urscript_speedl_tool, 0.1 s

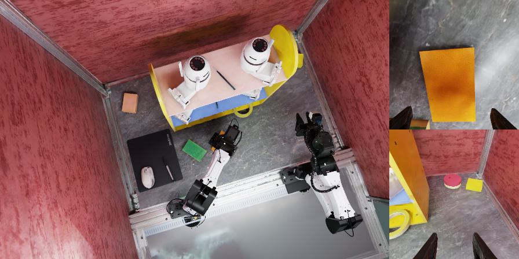R 493 1110 233, -13 35 93, 99 -1 14, 38. L 138 1265 113, 6 98 16, 83 4 -55, 84. Camera 1328, 0 99 15, 100 0 0

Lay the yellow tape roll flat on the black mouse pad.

speedl(in_tool([0.000, 0.000, 0.000, 0.00, 0.00, 0.00]), a=5) # right
rq_move(148) # right
speedl(in_tool([0.184, 0.032, -0.075, 0.23, 0.13, 1.12]), a=5) # left
rq_move(21) # left
